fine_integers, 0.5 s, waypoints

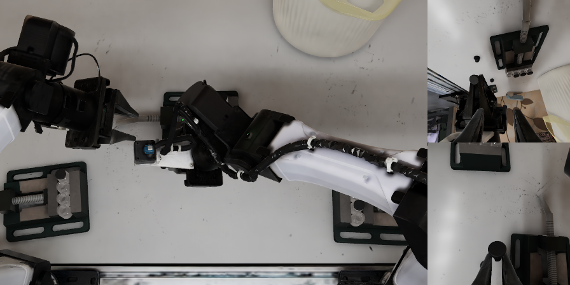R 206 75 88, 6 60 -80, 99 7 13, 10. L 244 142 166, 8 -59 -80, 98 -11 17, 32. Camera -34 3 878, 33 1 -94, 0 -100 -1
20592,7477,8813,-17789,-19983,-7219,1029,24431,14199,16594,19564,16613,-4612,3214

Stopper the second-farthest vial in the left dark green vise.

22511,7719,12033,-18730,-17414,-9731,0,23586,11281,15263,20420,15956,-5041,3320
